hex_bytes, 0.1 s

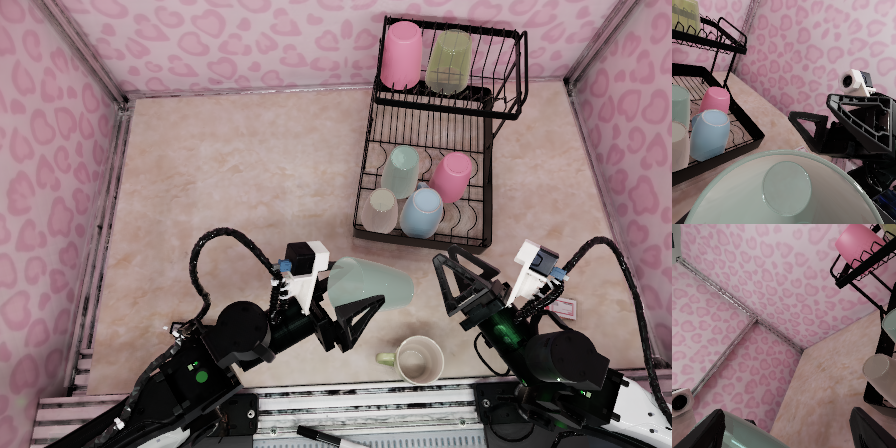R 162 576 182, -58 -9 81, 46 78 42, 80. L 32 582 146, 86 11 49, 48 -48 -73, 77. Camera 860, -1 93 38, 100 1 0

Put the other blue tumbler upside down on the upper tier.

82877E7EC81F8508B01B58C97F98577C08C378199F
